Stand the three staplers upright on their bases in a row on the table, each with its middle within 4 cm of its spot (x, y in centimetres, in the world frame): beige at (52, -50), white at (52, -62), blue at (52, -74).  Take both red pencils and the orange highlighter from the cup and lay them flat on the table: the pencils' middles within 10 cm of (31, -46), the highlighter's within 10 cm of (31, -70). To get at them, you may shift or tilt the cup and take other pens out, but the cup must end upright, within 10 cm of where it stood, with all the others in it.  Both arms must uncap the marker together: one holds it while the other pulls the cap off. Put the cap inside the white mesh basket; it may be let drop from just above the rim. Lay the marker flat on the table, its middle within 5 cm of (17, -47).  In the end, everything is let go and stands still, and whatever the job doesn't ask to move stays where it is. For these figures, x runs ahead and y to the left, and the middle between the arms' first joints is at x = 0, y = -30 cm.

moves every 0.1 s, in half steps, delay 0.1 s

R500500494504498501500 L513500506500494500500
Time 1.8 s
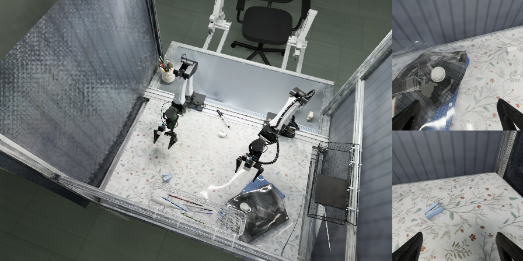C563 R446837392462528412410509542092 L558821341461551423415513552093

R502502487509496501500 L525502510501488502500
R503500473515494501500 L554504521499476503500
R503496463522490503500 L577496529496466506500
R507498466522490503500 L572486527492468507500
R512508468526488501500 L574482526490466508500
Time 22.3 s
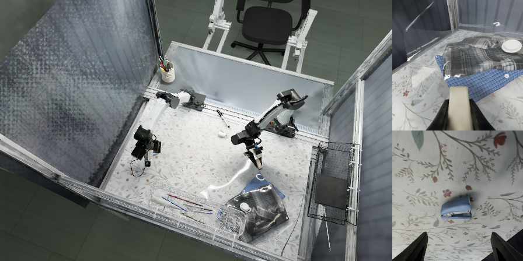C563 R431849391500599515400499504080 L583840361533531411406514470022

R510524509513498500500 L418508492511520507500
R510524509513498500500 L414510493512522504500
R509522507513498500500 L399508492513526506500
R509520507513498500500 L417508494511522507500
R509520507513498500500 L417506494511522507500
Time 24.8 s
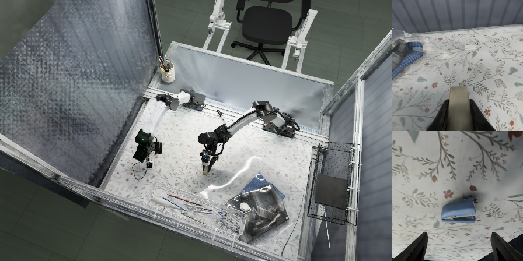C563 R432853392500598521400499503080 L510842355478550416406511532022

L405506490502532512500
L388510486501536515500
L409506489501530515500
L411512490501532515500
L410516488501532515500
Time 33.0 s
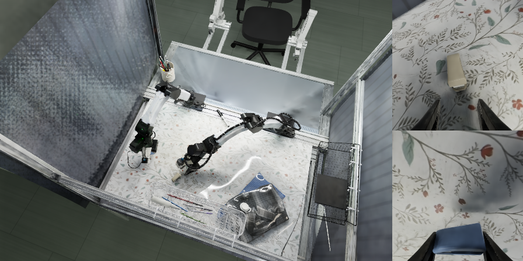C563 R428856390501599488400502509057 L477859361440565453450515585044

R453446430426498512500 L513426581491548493500
R450446427422498514500 L512424590492552495500
R456440431435496513500 L495426568492542503500
R455436429433494516500 L498422565492542507500
R452434426430494517500 L504424564494542507500
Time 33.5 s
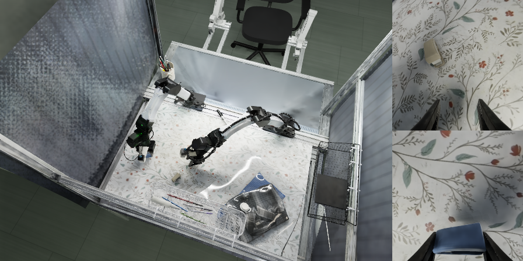C563 R423858385499593462401504511057 L485855374440573468474520595044

R458438439438496516500 L506430557494538507500
R455434442436496517500 L506422562493540509500
R454428438432496518500 L512422568493544509500
R457426441436496517500 L513428564495540508500
R459424445436496517500 L514432567495542508500
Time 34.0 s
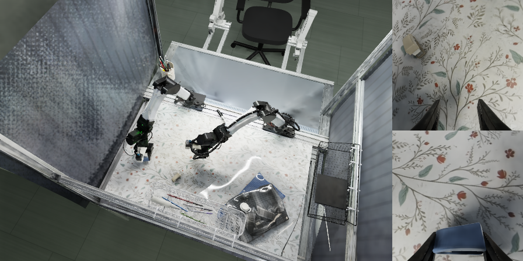C563 R420860380498582442401505510057 L494851384441578482496520598044

R457424446436496517500 L517438570495544510500
R463432452440496516500 L518448566496540508500
R465442455443496514500 L518450572497542510500
R465454457444494516500 L519450574498544511500
R470466464450494514500 L517454570498542511500
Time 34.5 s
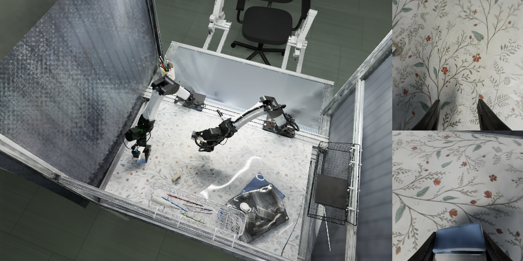C563 R416858375494566425401504510057 L503849396443582495517518597044

R474480469454494513500 L520450572498544513500
R474482471454496513500 L521448573499546515500
R475476473456496514500 L518450568499542515500
R479476478461496514500 L521446569500544517500
R482486485468496512500 L524446572502546518500
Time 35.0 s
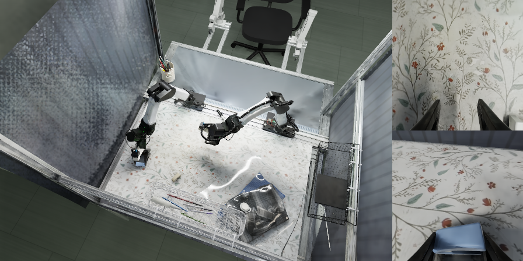C563 R413863372494552415401504510057 L514847408447584509539515591044

R486494490474496510500 L525448568502542516500
R490496495479496508500 L528452571504544518500
R492500501483498506500 L533458573504544518500
R495504504488498502500 L534466570506544515500
R496504506490500502500 L535476572507542512500
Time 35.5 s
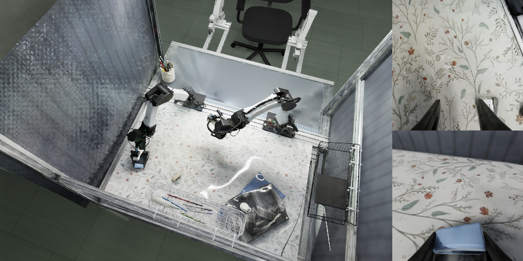C563 R412863370493542409400500508057 L525845419451585522558512580044

R496504508494500500500 L532484571507542512500
R497504510 L538494574508542510500
R497504510 L539500573510540509500
R497504510 L533502567510536509500
R497504510 L528500558510532509500
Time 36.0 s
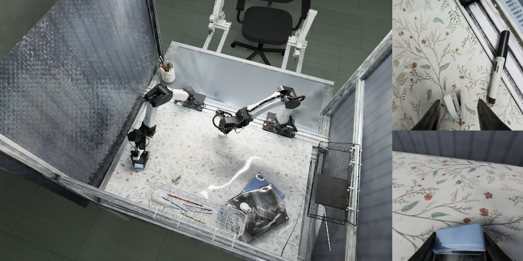C563 R412863369493540409400500508057 L537849431462586535574505567044

R496504508 L517496551510528509500
R496502506 L510490543509524512500
R498504505 L503488537509520512500
R497504503 L499486532509518514500
R499504503 L493484528509516514500
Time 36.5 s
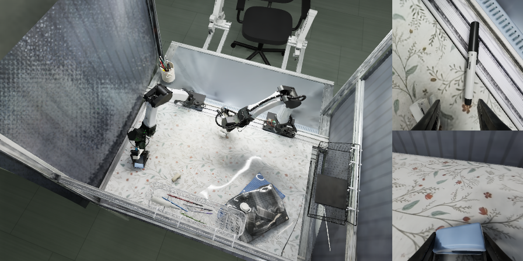C563 R412863370494538408400501507057 L545854438472586542582499557044

L491482527507514514500
L491482527507512514500
L491484527507512514500
L490484525507512514500
L485480523507510514500
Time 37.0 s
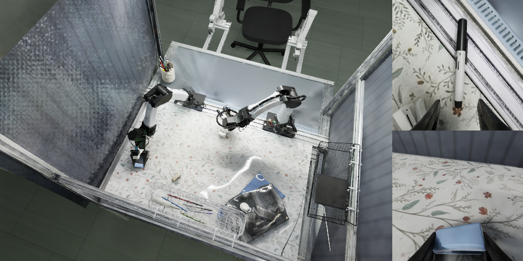C563 R412863370494538408400501507057 L549856440475586545584496553044

L482478520507510514500
L478476516507508514500
L478476515506508517500
L478476515506506517500
L478476515506506517500
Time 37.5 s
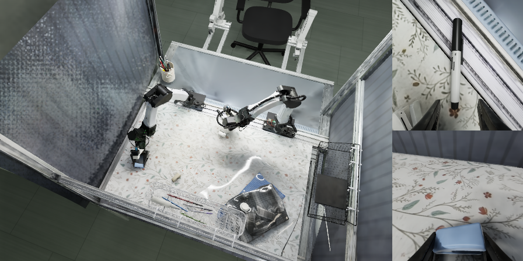C563 R412863370494538408400501507057 L549856441476586546585496552044

L479478512506506515500
L481484507504504511500
L486490503503502508500
L489492500
L491494499
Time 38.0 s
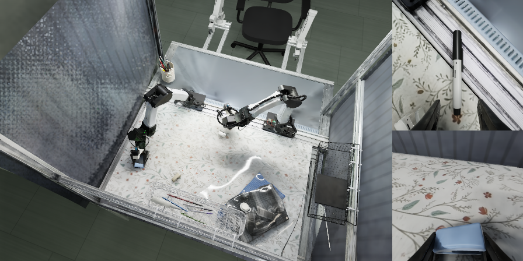C563 R412863370494538408400501507057 L548854443473583549587499549044

L495496498
L495496498
L495498498
L497498499
hold
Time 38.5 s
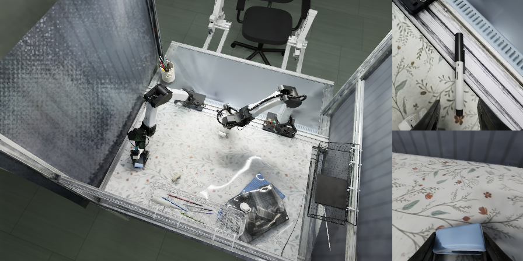C563 R412863370494538408400501507057 L547853443472582550587500549044

hold
hold
R500502500500500500519
R500502500500500500519
R499494498499498503512
R497494497
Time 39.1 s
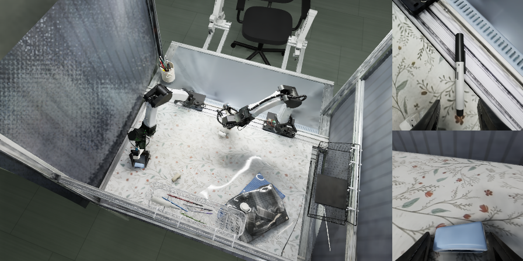C563 R412864371494539408400501507074 L546853443472582549587500549044

R499494496
R497494499
R497494499
R499494496
R499482509
R501468519499498503500
R511448536497494503500
R523426551498492505500
R532412548494488507500
R550400533489480510491
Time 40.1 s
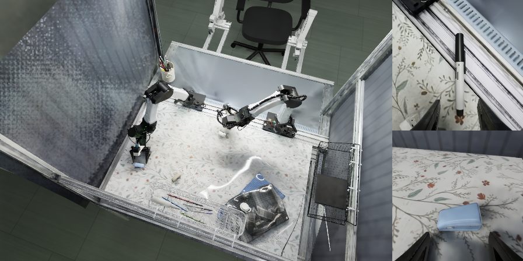C563 R413863378494544410400503509074 L546853443472582549587500549044

R564392519484474514491
R578392516482470515495
R559404504482476515500
R566412499481474513492
R576420498483472511492
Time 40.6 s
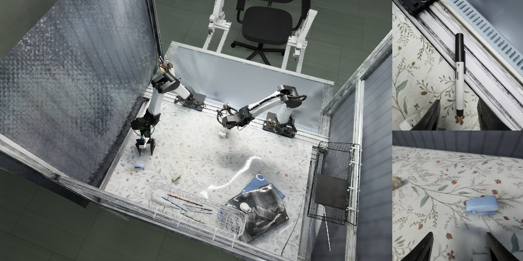C563 R423855386501545411400505501065 L546853443472582549587500549044

R598422500482468509495
R585420492481470511500
R583418493479470512491
R583418499479472512491
R596418505478470510491
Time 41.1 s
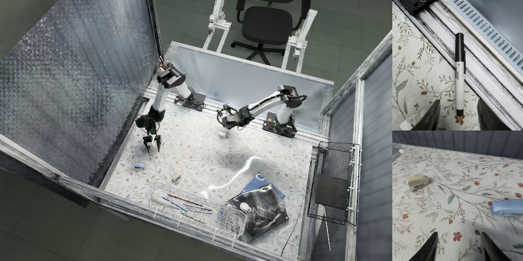C563 R436851389511546412401507491052 L546853443472582549587500549044

R581420500478472510495
R580420503478472510489
R584422508478470510491
R599422515478468510495
R582424508478472510500
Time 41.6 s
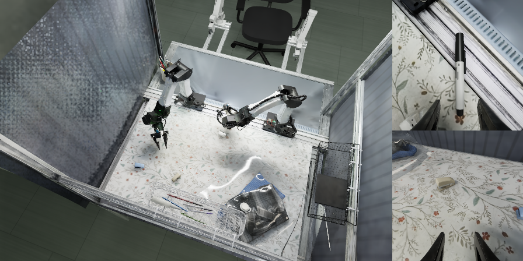C563 R448846392520545413402508482038 L546853443472582549587500549044

R582428508477470508500
R587432511479470506500
R602434516479466506500
R587436511479470506500
R585436511479470506500 L500504500
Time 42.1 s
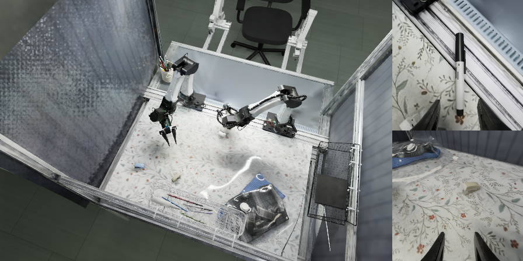C563 R464840396532542415406508468038 L546853443472582549587500549044

R587438515479470506500 L499510503
R601438520479466506500 L499514503
R585440516478470504500 L499514503
R582440519478470504500 L495522504
R585442524480468503500 L494532507
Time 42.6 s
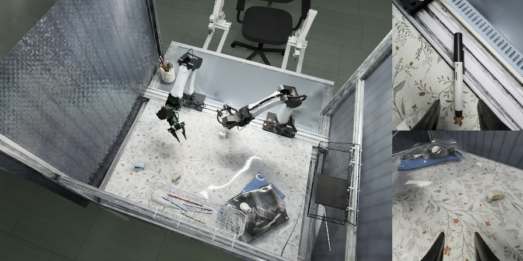C563 R478836400543541420411507455038 L547854443472582549587500549044

R598438530479466501500 L492540507
R582440525477470502500 L491538505
R581444528479470501500 L489540504
R581444530481470501500 L489538506
R586442532480468499500 L491540505
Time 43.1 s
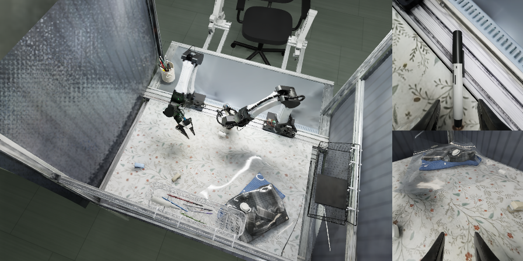C563 R492831405554539426418505443038 L546858445472582549587501549044

R577444529480470499500 L491538505
R552454519482478498500 L490528502
R547458517484480497500 L492524501
R545456518482482498500 L494522500
R547452517480480499500 L496524501
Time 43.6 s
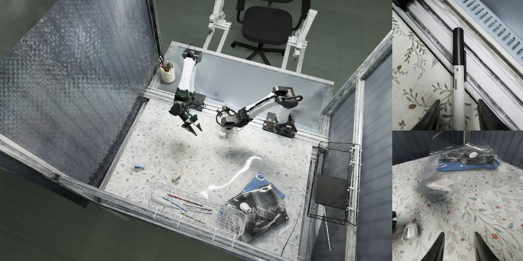C563 R502829409563539432425506434038 L546862446471582549587501549044

R542452516478482499500 L496524501
R536456512480484499500 L496522501
R534456511480486499500 L498522501
R532456512480486499500 L498522501
R529456511480486499500 L500522500
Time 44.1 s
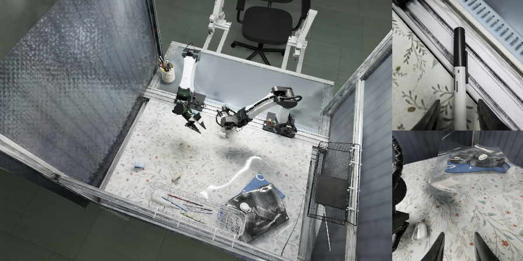C563 R507827411567538436429506430038 L545863446471582549587501549044

R529456509480488499500 L498522501
R524458506480490499500 L500520500
R519458506478490499500 L500518500
R514458503478492499500 L500518500
R513460502480492499500 L500516500
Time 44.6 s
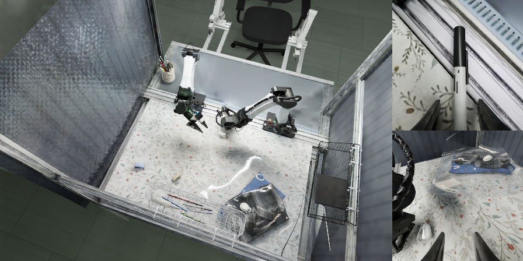C563 R509826412569538438431507428038 L545864446471582549587501549044

R513460502480492499500 L500514500499500496491
R513460502478492499500 L500508500499500498491
R513464502480492499500 L498502501498500501482
R511472500485494499500 L497500499498500501482
R508484499491496499500 L500500500500500500482
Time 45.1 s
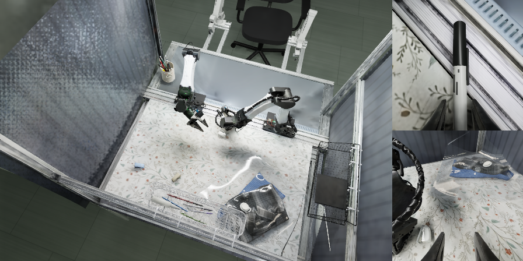C563 R510823413570534437432502426038 L545866447472583549587500549025

R504494499 L500500500500500500486
L500500500500500500489
L500498500500500500490
L500498500500500500494
L500500500500500500494
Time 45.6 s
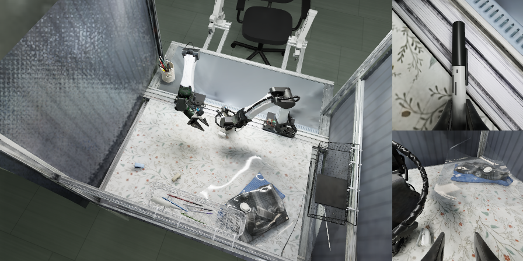C563 R511821412571532437434500425038 L545866446472583549587501549014

L500500500500500500494
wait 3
L501482497
L501466496503498501490
L497434475505494502490
L492404456507490506490
L484398433509488512490
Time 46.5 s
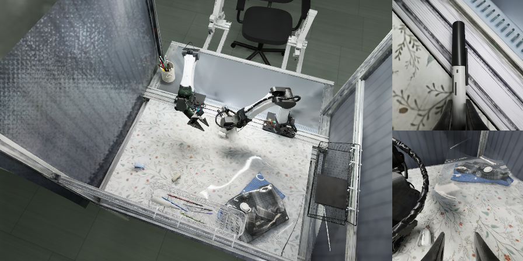C563 R511821413571532437434500425038 L546865446474583549587498549014

L486410426511488513490
L497434427514492510490
L503454456513498506490
L499456456512498509490
L494460449512496510490
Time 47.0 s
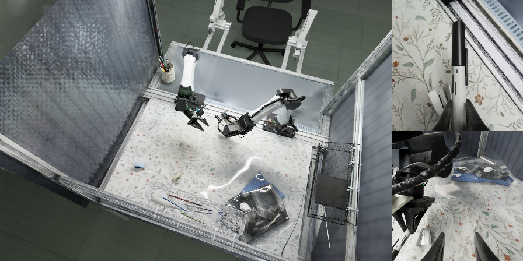C563 R511821413571532437434500425038 L543851429463580547580501561014

L490458431515494512490
L491466441512494510490
L493468445512496510490
L495466444512496510490
L490462431515494512490
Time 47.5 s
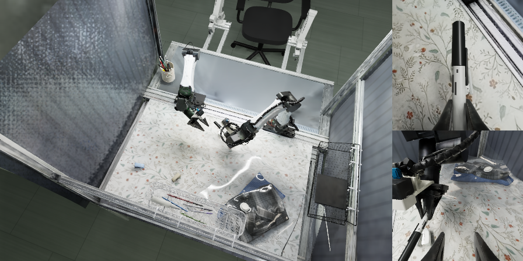C563 R511821413571532437434500425038 L542847416457576548575501566014

L491466441513494512490
L493464445514496514490
L494462453516496513490
L490460448514496514490
L490462450513494512490
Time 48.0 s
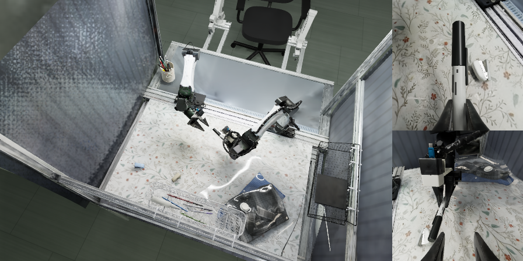C563 R511822413571532437434500425038 L540843402449572547570502572014

L495470474512498510490
L485458471516498513490
L475444462519494517490
L477448466516496515490
L487462483513498512490
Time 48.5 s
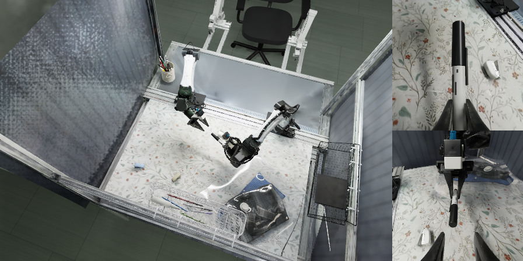C563 R511822413571532437434500425038 L536838392443567548566502575014

L498478507513500506490
L502484510510502505490
L499486509508502505490
L500486506508502505490
L499488504506502504490
